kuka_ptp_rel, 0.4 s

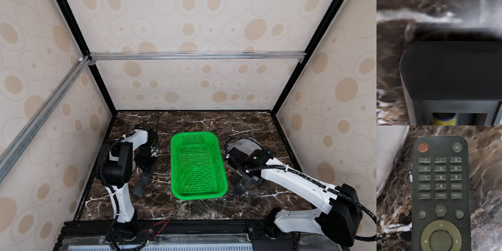R joints 42 74 56 -73 35 93, 209 -245 152, 38 -43 -82, -76 -64 -1, 73. L joints -8 111 73 -67 -4 11, 278 276 38, -25 10 -96, -35 -94 -1, 16. Camera -129 65 881, 65 -1 -76, -1 -100 1

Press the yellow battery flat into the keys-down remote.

L: PTP_REL {A1 1.08, A2 -7.01, A3 -4.09, A4 3.30, A5 1.62, A6 1.17}
L: GRIP(15.6)
